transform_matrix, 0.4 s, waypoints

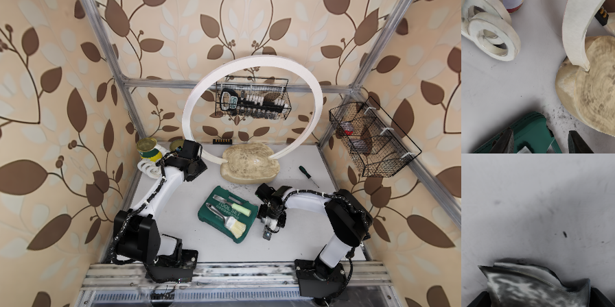R 193 -109 17, 1 -2 -100, 30 95 -1, 79. L 330 243 199, 56 -10 -83, 53 -73 44, 44. Camera -176 90 909, 66 1 -75, 7 -100 4
right matrix: -0.953 0.302 0.007 0.193 0.302 0.953 -0.017 -0.109 -0.012 -0.014 -1.000 0.017; gripper: 0.079
left matrix: 0.641 0.530 0.555 0.330 0.682 -0.725 -0.095 0.243 0.352 0.440 -0.826 0.199; gripper: 0.044

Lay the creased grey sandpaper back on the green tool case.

right matrix: -0.953 0.302 -0.012 0.190 0.302 0.953 -0.030 -0.113 0.002 -0.032 -0.999 0.017; gripper: 0.074
left gripper: 0.045
